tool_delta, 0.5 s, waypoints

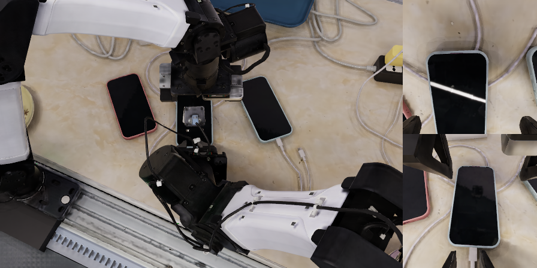R -18 638 296, -8 57 82, 100 5 6, 22. L -3 633 405, 0 98 20, 100 0 0, 93. Camera 702, 0 89 45, 100 0 0

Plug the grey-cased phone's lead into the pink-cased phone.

R486509511493498496499 L527487515503513498501
